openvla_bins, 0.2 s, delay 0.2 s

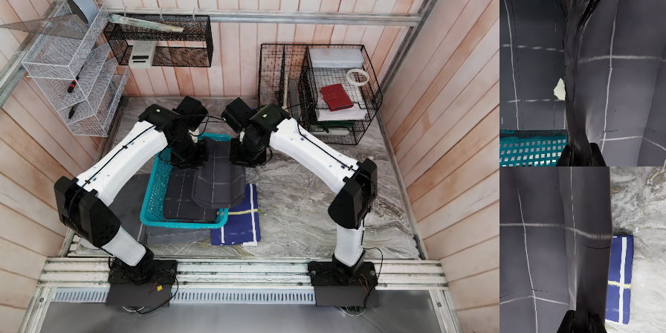R -27 -9 834, -27 37 89, 96 13 24, 9. L -150 -3 838, 17 41 90, 98 -16 -11, 9. Camera 909, 1 -53 -85

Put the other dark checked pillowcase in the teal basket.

105 134 143 128 129 126 0 103 134 144 127 126 129 0
